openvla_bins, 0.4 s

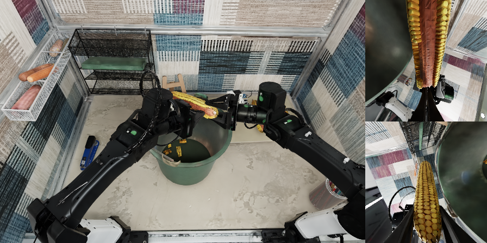R 87 -38 709, -95 -12 30, 9 79 60, 47. L 55 -26 681, 75 -23 62, 10 -89 -44, 0. Camera 885, 1 -62 -79

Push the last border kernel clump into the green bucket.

128 128 128 128 128 128 7 133 124 134 129 129 127 0
